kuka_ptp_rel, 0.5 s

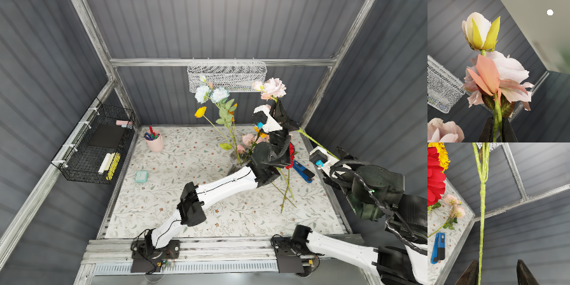R joints 53 43 90 -71 59 -44, 176 -314 459, 97 -13 -22, 14 -46 88, 39. L joints -69 133 138 45 -55 -3, 319 -155 539, 90 -6 44, -37 -65 67, 7. Camera -123 56 894, 63 -1 -78, -2 -100 0

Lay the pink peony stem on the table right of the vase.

R: GRIP(39.2)
L: PTP_REL {A1 -0.13, A2 0.22, A3 0.53, A4 0.02, A5 -0.27, A6 0.35}
L: GRIP(1.1)
